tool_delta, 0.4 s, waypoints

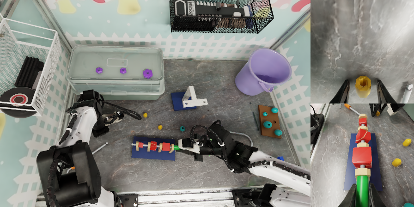R 148 665 89, -82 57 6, 6 -1 100, 19. L -211 735 181, -8 100 -3, 48 1 -88, 38. Camera 750, 6 91 40, 100 -7 0

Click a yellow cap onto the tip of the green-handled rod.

R500500500500500500481 L498501485500500503462
